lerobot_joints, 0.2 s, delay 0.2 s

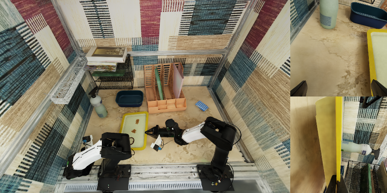R joints 54 105 38 50 -27 -101, 210 104 99, 14 95 -27, 0 27 96, 4. L joints 102 62 29 -79 60 102, 127 409 119, 88 1 -48, 11 -98 19, 92. Camera -160 91 882, 66 3 -75, 1 -100 -3
{"right_j1.pos": 53.6, "right_j2.pos": 105.1, "right_j3.pos": 37.8, "right_j4.pos": 50.2, "right_j5.pos": -27.1, "right_j6.pos": -101.4, "right_grip.pos": 4, "left_j1.pos": 102.0, "left_j2.pos": 62.0, "left_j3.pos": 28.9, "left_j4.pos": -78.7, "left_j5.pos": 59.9, "left_j6.pos": 102.1, "left_grip.pos": 100}

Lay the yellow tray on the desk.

{"right_j1.pos": 54.2, "right_j2.pos": 107.6, "right_j3.pos": 36.0, "right_j4.pos": 51.6, "right_j5.pos": -28.3, "right_j6.pos": -102.4, "right_grip.pos": 0, "left_j1.pos": 102.0, "left_j2.pos": 62.0, "left_j3.pos": 28.9, "left_j4.pos": -78.7, "left_j5.pos": 59.9, "left_j6.pos": 102.1, "left_grip.pos": 100}
